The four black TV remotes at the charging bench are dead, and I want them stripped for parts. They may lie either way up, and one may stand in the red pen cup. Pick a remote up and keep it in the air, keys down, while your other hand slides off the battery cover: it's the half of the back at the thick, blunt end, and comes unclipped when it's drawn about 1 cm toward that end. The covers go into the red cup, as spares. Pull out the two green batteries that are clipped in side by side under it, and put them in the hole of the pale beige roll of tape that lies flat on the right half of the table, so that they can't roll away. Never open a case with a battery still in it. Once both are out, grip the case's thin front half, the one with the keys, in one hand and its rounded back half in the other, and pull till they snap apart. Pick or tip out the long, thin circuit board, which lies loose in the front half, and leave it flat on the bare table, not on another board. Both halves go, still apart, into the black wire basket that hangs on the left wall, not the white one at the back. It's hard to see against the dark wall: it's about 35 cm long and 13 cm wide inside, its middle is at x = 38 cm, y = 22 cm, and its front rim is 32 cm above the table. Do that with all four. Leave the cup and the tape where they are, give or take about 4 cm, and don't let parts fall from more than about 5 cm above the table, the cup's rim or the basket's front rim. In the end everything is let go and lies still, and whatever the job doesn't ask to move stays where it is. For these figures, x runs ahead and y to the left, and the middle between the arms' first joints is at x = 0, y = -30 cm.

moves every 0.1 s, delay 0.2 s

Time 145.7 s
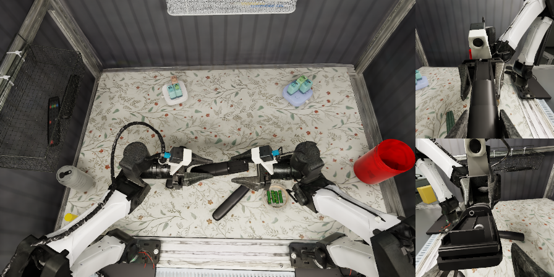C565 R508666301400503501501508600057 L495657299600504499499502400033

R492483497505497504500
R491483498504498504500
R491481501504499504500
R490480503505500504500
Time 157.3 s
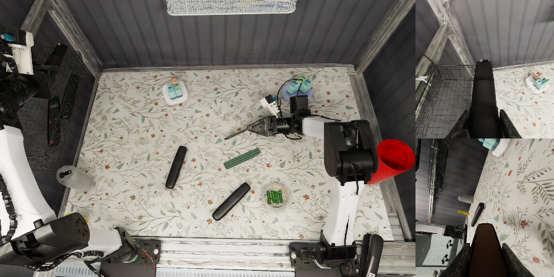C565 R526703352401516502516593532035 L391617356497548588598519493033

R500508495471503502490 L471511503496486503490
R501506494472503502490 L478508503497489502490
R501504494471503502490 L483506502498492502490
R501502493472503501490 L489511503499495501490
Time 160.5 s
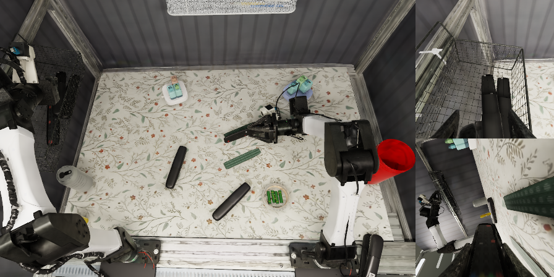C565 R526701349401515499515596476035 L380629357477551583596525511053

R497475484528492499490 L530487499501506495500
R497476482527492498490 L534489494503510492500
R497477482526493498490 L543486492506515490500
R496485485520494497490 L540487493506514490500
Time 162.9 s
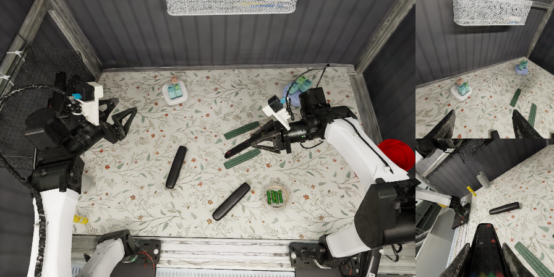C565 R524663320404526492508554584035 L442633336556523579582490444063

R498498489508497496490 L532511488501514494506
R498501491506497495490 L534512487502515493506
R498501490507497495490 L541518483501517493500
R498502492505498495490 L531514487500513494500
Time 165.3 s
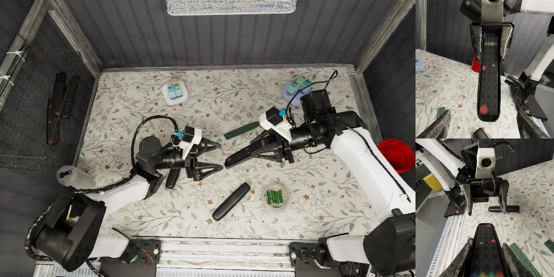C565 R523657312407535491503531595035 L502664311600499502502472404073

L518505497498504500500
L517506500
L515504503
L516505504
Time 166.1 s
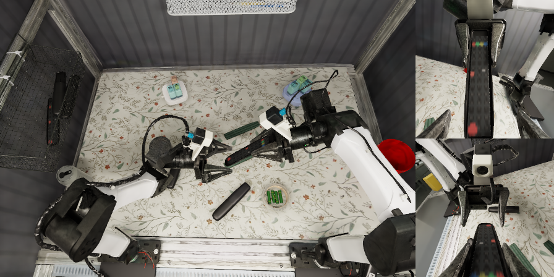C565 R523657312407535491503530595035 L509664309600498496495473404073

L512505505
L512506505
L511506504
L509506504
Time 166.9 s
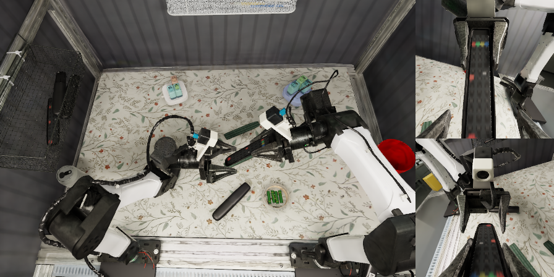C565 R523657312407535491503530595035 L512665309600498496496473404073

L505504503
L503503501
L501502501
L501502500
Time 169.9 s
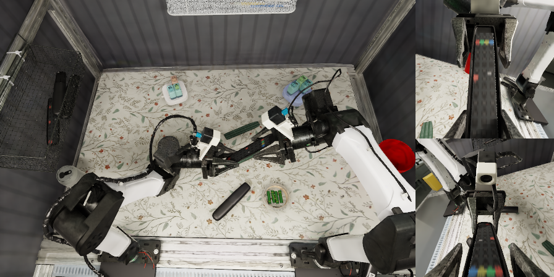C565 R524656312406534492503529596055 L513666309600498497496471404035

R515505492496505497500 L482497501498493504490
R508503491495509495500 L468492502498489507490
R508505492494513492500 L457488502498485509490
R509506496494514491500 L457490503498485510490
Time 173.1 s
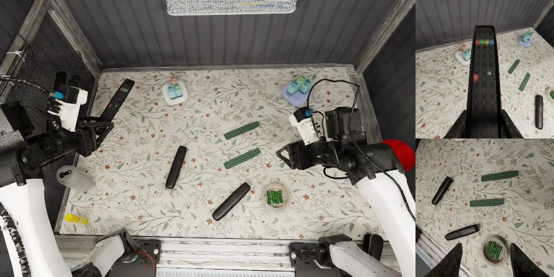C565 R548667314452579538586534537055 L429631323547556569587486453035

R518502510499518489500 L462490497495488508490
R520503511498520488500 L459490497495487509490
R522504511498521488500 L459492496494486509490
R521504510498520488500 L462494495494487509490
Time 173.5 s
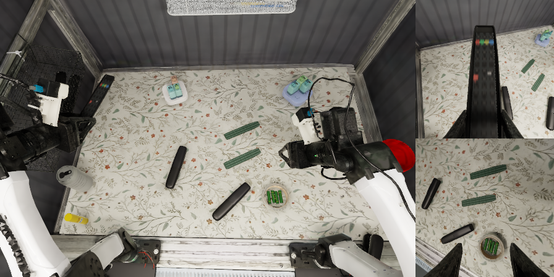C565 R550668314462584539592530525055 L418627324534561572593492463035

R522504510498521488500 L460495495494486509490
R522504510498522487500 L458496495494485510490
R521503509499520488500 L462498495495486509490
R523503509499521487500 L460500495495485510490
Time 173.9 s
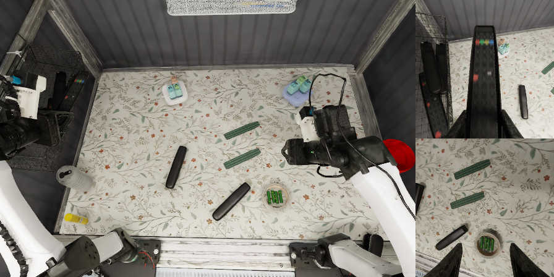C565 R553671316475589538597523509055 L405623325517566573597500477035

R524503508498522487500 L458501495495484510490
R522501508499520488500 L463499496496486509490
R523502508499521487500 L463500498497486509490
R525502507498523485500 L463501498497485510490
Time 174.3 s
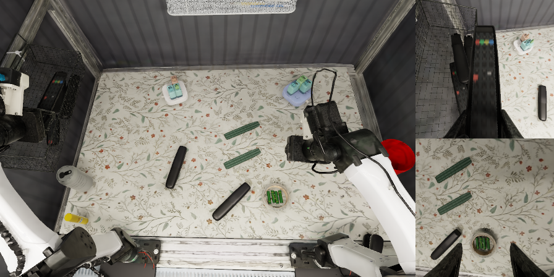C565 R557673317489593535599514493055 L394623325500570571599509491035

R521500506500519487500 L465500499499485510490
R518499505501514490500 L468500499500486509490
R515497503503509492500 L474501499500489507490
R513496504504506493500 L480502499500491505490
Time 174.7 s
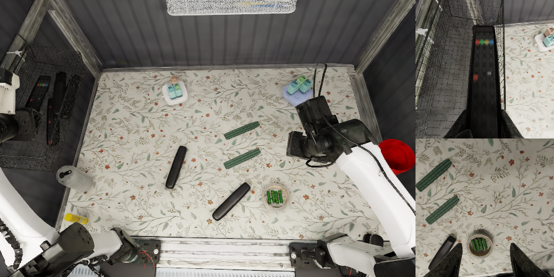C565 R560674318502595530597505477055 L385624325485573567598518502035

R511496505504505494500 L486508500501494503490
R510496505504504494500 L489514500502495501490
R508496505504503495500 L493512500502497501490
R506496504503502496500 L495504499504497502490
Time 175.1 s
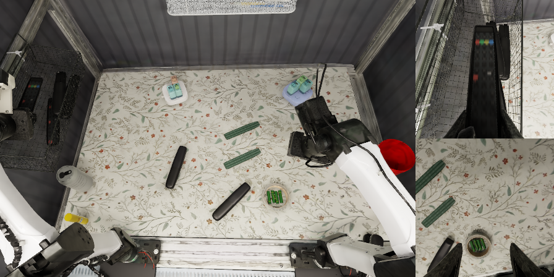C565 R562674317505595529596503473055 L380627325478573564597523507035

R504497503503501498500 L496498499506497504490
R502498502 L497499498505498503490
L497500498505498503490
L497499499504498502490
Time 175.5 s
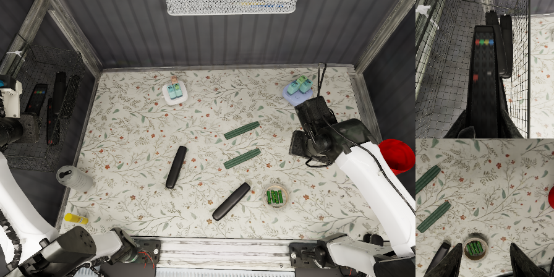C565 R564674318510595531596499471055 L380633326478574563597522508035

L497501499504498502490
L497500498504498502490
L498500498504498502490
L498497498504498502490
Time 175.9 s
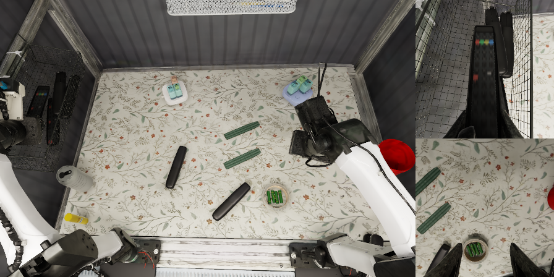C565 R564673319510594532596500471055 L379635326478574563597522508035

R500502499 L498494498504498502490
R500503499 L498494498504498502490
R500503499 L498494497504498502490
R500503498 L498494497504498502490
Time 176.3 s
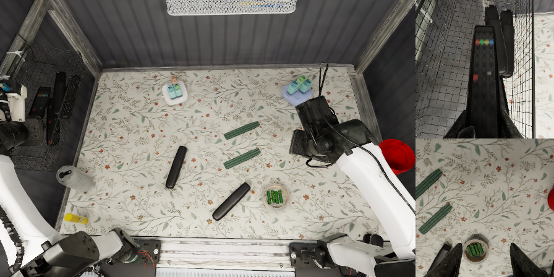C565 R564673319510594533596500471055 L379636326478574564597522508035

R500502498 L498494497503498502490
R500502499 L499494498503498501490
L499496499
hold
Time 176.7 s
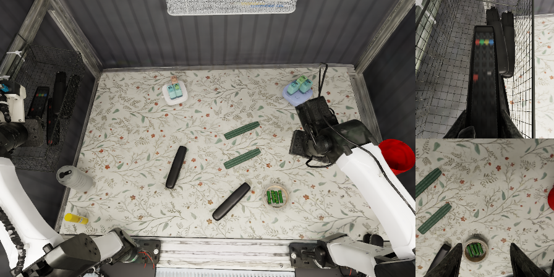C565 R564673319510594533596500471055 L379635325476572565597523509035

hold
hold
hold
hold
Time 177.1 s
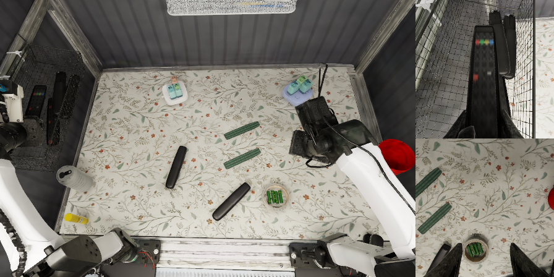C565 R563674319510594533596500471055 L379634325475571566597523511035

L500501500500501500520
L500501500500500500520
L500501500500501500518
hold
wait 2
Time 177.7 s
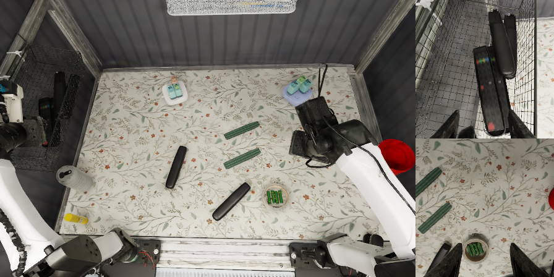C565 R563674318509594533596500471055 L379635325475571566597523511053

L502496500
L503492501
L513485501
L523479501
L520485503
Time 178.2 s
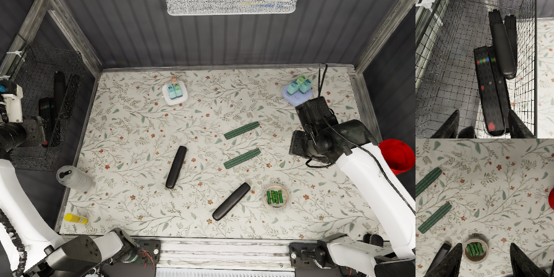C565 R563674318509594533596500471055 L379634325475571566596524512053

L514494505498501498500
L505500509497501498500
L502502515497503498500
L502502522498505499500
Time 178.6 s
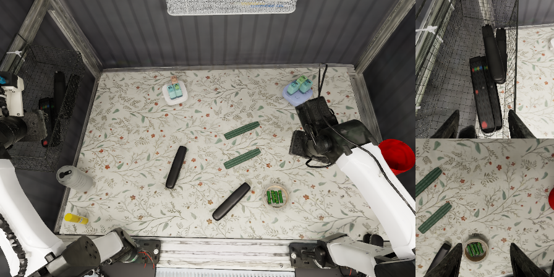C565 R563674318509594533596500471055 L384628327476569569596525509053

L503502523498506499500
L506501524499507499500
L507498526501508500500
L510499526501510500500
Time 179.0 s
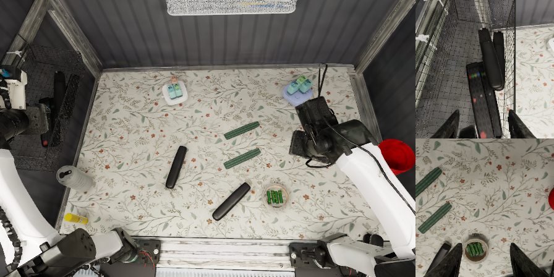C565 R563674318509594533596500471055 L384628332478570568597524506053

L510499527502510500500
L512498527503511501500
L513499526504511501500
L515499525504511501500
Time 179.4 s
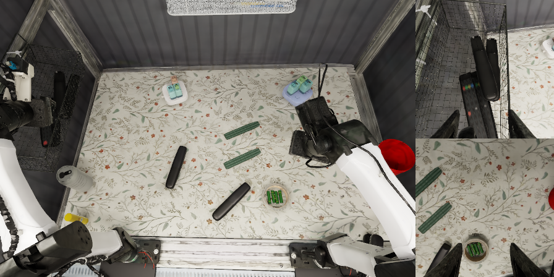C565 R563674318509594533596500471055 L386629338483570570597523500053

L515502524504511500500
L516507524503511499500
L517511523502511499500
L519512521502511499500
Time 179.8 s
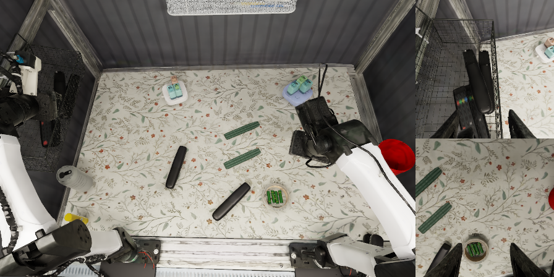C565 R563674318509594533596500471055 L390628343489566574597524492053

L521512520502511499500
L522511517502511498500
L523509515503511499500
L525507513504511499500
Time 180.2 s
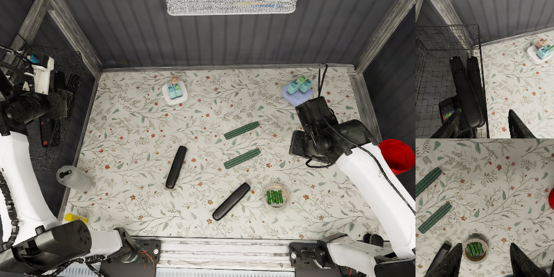C565 R563674318509594533596500471055 L394632347496566575596523485053

L526506510505511499500
L527503508506511499500
L527500506507510499500
L528501506506510499500
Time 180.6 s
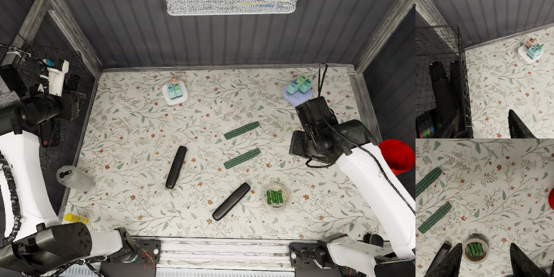C565 R563674318509594533596500471055 L400637349504565576595521478053

L528503505505510499500
L527504505505509499500
L527504503505509498500
L527504502505508498500
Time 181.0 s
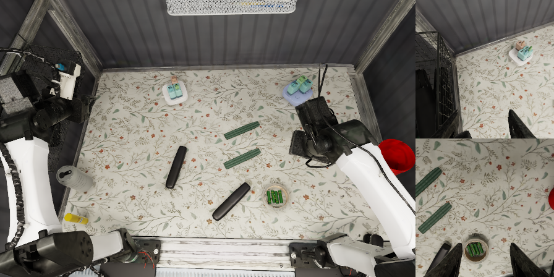C565 R563674318509594533596500471055 L407640350510563577594520471053

L527503502505508498500
L527503502505508497500
L526503502505507497500
L526504501504507497500
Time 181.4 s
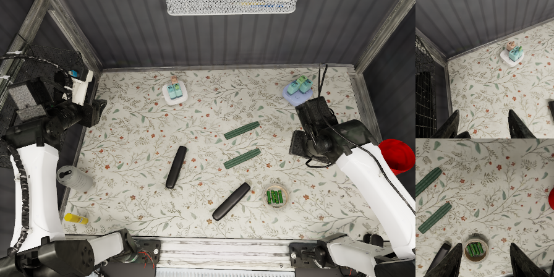C565 R563674318509594533596500471055 L413644349516561578592520465053

L527504500504507497500
L526504499504507496500
L526504499504506496500
L526504499504506496500
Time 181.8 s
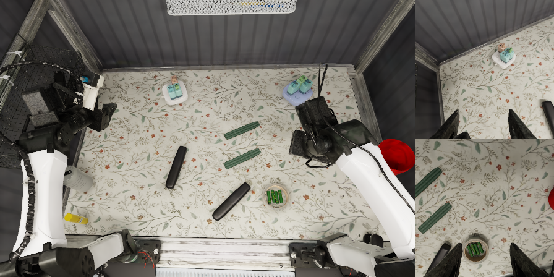C565 R563674318509594533596500471055 L420647348521559578590519461053

L527504499504506496500
L520501500503505497500
L518501500503504497500
L517500500503504497500
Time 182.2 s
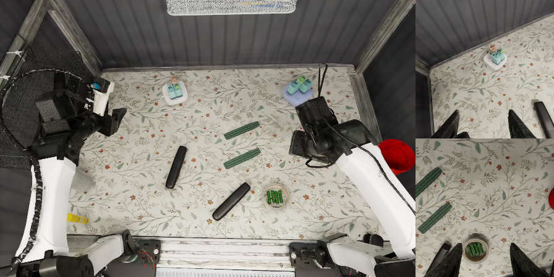C565 R563674318509594533596500471055 L426650347526557578588518457053

L518502498502504497500
L514500499502504498500
L513499500502503498500
L513500500502503498500
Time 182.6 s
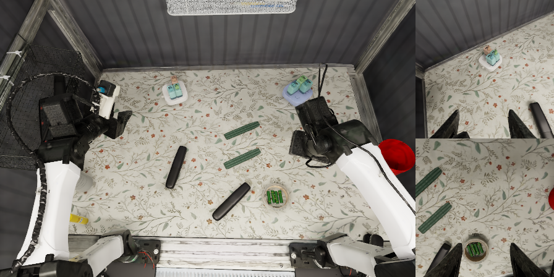C565 R563674318509594533596500471055 L430652346529556578588517455053

L515501499501504497500
L514501499501503497500
L514501499502503497500
L512500499502503498500
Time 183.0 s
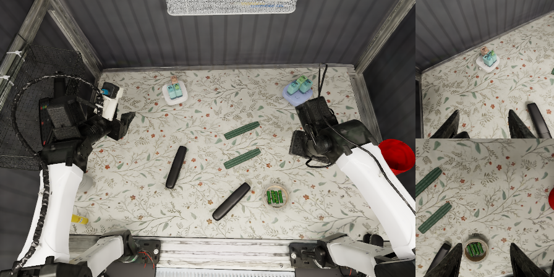C565 R563674318509594533596500471055 L431653345531555578587517454053

L509498500501503498500
L507496501
L507496501
L507496501
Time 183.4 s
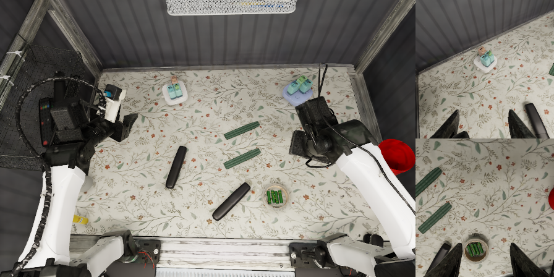C565 R563674318509594533596500471055 L433654345532555577587516453053

L507496501
L506496501
L504496501
L502496502
L501497502
L500497502
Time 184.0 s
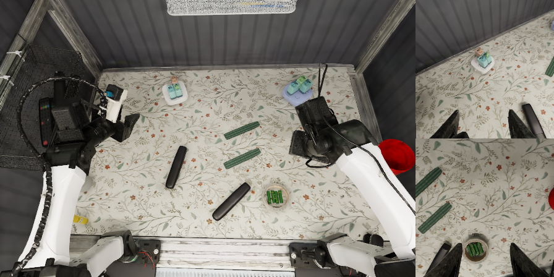C565 R563674318509594533596500471055 L435654344534554577586515451053

L500497502
L499499501
L499500501
hold
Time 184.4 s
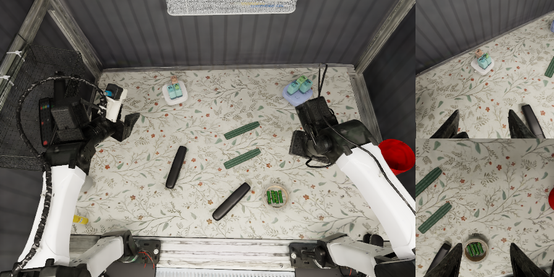C565 R563674318509594533596500471055 L435653345535553577586515451053

L499502501
hold
L506505498
L512507496501502499500
L517511494501503499500
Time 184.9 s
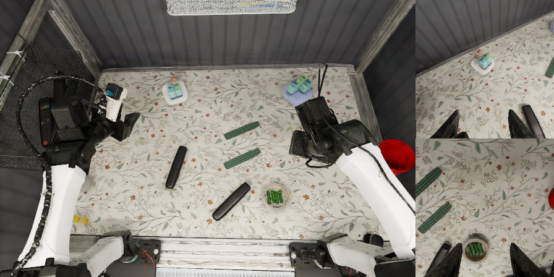C565 R563674318510594532596500471055 L435653345535553577586515451053

L517515492501502498500
L517515491501502498500
L516513491
L515512492501501499500
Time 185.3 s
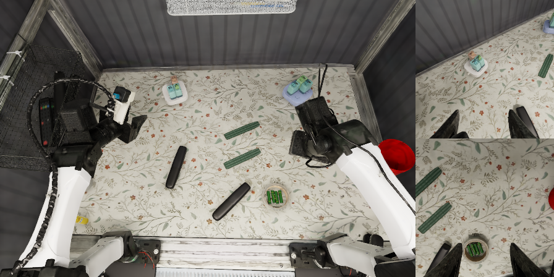C565 R563674318510594532596500471055 L441655344539552576584514447053

L514513492501500499500
L513514492501500499500
L513515491501500499500
L513514492
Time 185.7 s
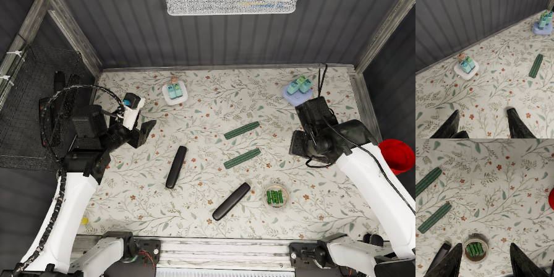C565 R563674318510594532596500471055 L447659341544551574581512443053

L513513492501499499500
L513513493501499499500
L511514493501499499500
L511514493502499499500
